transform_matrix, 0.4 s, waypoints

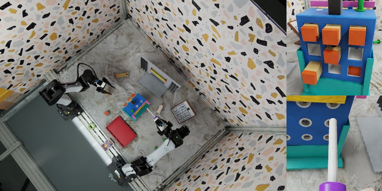R 393 -196 193, 4 86 -51, 99 3 13, 22. L 288 152 173, 35 -94 -4, -94 -35 0, 43. Camera 289 -169 1508, 10 12 -99, 76 -65 0
right matrix: -0.126 0.991 0.042 0.393 0.509 0.028 0.861 -0.196 0.852 0.130 -0.508 0.193; gripper: 0.022
left matrix: 0.016 -0.937 0.349 0.288 -0.033 -0.349 -0.937 0.152 0.999 0.003 -0.037 0.173; gripper: 0.043

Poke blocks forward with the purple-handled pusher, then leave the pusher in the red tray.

right matrix: -0.041 0.999 0.026 0.285 0.541 0.001 0.841 -0.218 0.840 0.049 -0.540 0.073; gripper: 0.000
left matrix: 0.016 -0.937 0.348 0.288 -0.033 -0.349 -0.937 0.152 0.999 0.003 -0.037 0.173; gripper: 0.044
